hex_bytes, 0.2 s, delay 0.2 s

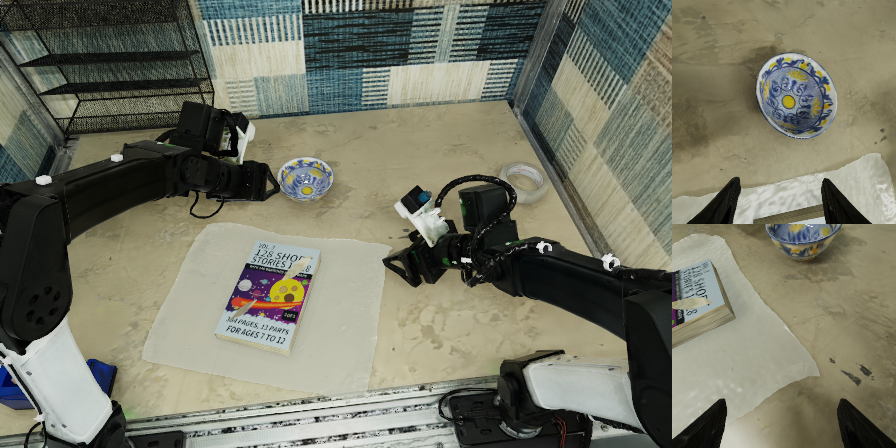R 113 642 427, -63 62 46, 66 12 74, 78. L -148 602 540, 43 76 48, 90 -34 -28, 57. Camera 718, -1 80 60, 100 1 0

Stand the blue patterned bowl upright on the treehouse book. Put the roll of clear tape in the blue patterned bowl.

7FD95979874A7978D73CC9117E2865803795803862
